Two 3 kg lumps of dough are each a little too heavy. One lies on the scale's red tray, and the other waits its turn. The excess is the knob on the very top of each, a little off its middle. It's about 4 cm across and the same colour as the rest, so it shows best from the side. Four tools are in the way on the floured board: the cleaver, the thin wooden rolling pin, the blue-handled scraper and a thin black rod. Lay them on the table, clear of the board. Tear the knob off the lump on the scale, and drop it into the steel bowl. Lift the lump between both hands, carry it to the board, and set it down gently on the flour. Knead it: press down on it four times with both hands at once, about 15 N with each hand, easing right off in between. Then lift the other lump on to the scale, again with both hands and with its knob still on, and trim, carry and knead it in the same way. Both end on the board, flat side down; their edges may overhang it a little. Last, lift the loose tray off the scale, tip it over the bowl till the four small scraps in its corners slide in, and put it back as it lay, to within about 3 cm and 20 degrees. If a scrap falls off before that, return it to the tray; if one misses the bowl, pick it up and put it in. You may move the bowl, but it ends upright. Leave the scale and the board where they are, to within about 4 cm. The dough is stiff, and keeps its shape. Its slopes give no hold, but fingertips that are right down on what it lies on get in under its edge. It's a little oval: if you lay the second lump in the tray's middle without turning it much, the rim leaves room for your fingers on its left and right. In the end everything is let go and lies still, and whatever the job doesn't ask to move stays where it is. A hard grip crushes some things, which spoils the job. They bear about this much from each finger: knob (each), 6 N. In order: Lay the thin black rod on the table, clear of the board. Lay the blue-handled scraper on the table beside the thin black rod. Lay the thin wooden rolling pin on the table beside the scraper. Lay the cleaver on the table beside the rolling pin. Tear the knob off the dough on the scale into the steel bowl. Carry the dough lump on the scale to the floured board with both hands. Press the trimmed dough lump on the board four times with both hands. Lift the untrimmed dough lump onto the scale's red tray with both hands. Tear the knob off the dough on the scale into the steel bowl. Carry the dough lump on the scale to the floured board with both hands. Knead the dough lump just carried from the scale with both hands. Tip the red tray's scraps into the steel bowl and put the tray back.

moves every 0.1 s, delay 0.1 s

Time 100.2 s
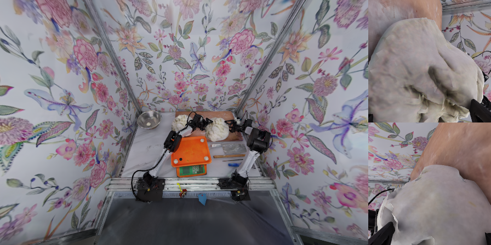C550 R604702413427531561538592499094 L565701412590533529535406499094

R451539459473489525500 L519572456487507510500
R452539459473489524500 L519571456487507510500
R452539459473489524500 L519572456487507510500
R452539459474489524500 L519571456487507510500
R465545462474493519500 L497582468482503514500
R477551465474497513500 L476593479478498519500
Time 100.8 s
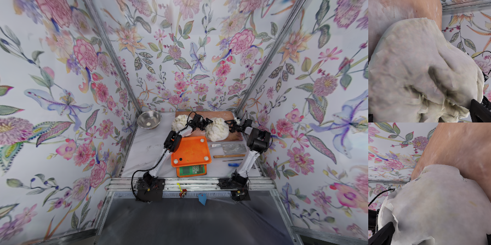C550 R604702413427531561537593498094 L565701412590533529535406499094

R481551463474497511500 L471593477478498521500
R484551461474498509500 L467592475478498523500
R489549458475500507500 L461589471478498526500
R494547456476502505500 L456586466477498528500
R495544454476503504500 L454581462477499529500
